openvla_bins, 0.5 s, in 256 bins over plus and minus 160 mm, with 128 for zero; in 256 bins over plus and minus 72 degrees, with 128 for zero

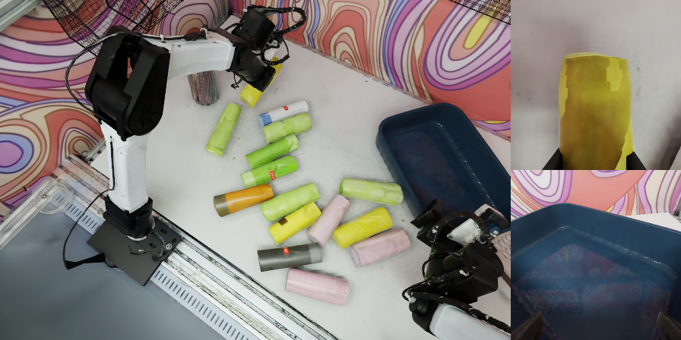R 440 103 613, 54 -60 59, 81 57 -17, 92. L 18 -262 793, 28 -8 96, 79 59 -18, 38. Camera 699, -1 -39 -92

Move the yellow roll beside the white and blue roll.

128 128 128 128 128 128 255 127 137 147 125 126 129 0
